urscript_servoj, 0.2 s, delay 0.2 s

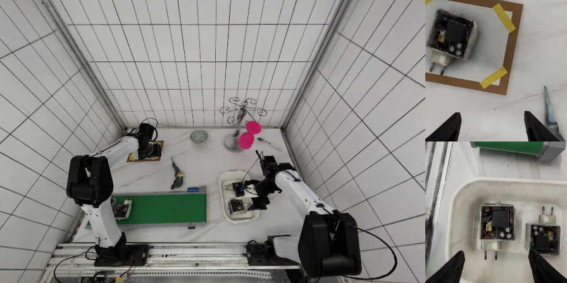R joints 2 79 51 -66 -28 -98, 193 -218 102, -9 47 -88, 99 17 -1, 78. L joints -7 116 88 -43 -8 -18, 458 277 78, 34 10 -94, 22 -98 -3, 69. Camera -54 -65 800, 65 0 -76, 0 -100 0
servoj([0.0424, 1.3769, 0.8832, -1.1567, -0.4896, -1.7055]) # right
rq_move(44) # right
servoj([-0.1183, 2.0253, 1.5343, -0.7548, -0.1453, -0.3155]) # left
rq_move(67) # left

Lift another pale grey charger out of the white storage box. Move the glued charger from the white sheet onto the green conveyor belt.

rq_move(43) # right
servoj([0.0179, 2.1368, 1.6799, -0.7554, -0.0021, -0.0169]) # left
rq_move(60) # left
